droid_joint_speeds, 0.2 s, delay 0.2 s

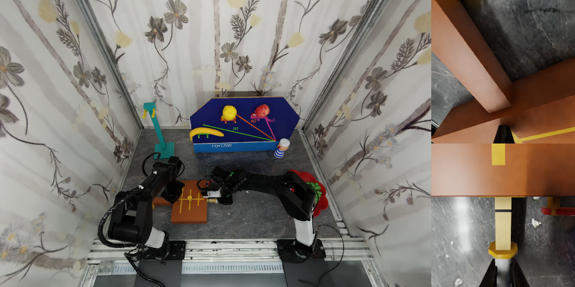R joints 54 116 79 -43 -9 -35, 218 42 28, -3 22 -97, 100 0 -3, 13. L joints -8 86 52 -61 5 -69, 214 263 64, -10 -5 -99, 86 -50 -6, 0. Camera -119 86 912, 63 -2 -78, -1 -100 1

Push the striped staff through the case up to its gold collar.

[0.04, 0.08, 0.10, 0.02, -0.01, 0.04, 1.00, 0.00, 0.00, 0.00, 0.00, 0.00, 0.00, 1.00]
